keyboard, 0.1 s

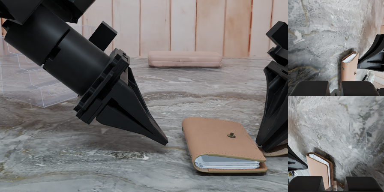R 139 170 395, -68 73 -3, 74 68 -1, 7. L 16 165 390, 78 63 2, 63 -78 3, 0. Camera 187, 0 29 96, 100 0 0

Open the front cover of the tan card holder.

R> a1 z2 L> d3
